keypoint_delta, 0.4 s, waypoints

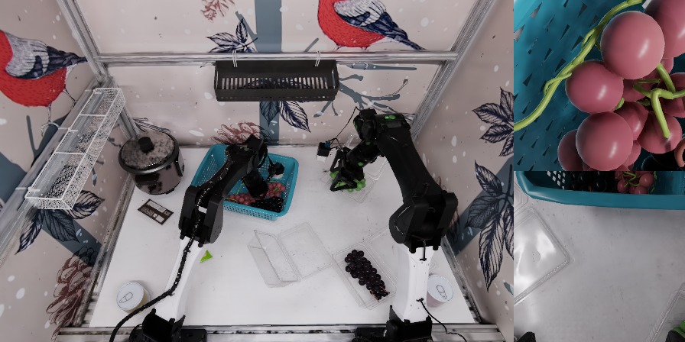R 235 684 532, -47 88 1, 18 8 98, 75. L 7 854 597, 26 96 9, 42 -3 -90, 32. Camera 885, -1 77 64, 100 1 0

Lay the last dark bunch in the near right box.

R500500500501500504499499496 L502503496480503523505501470
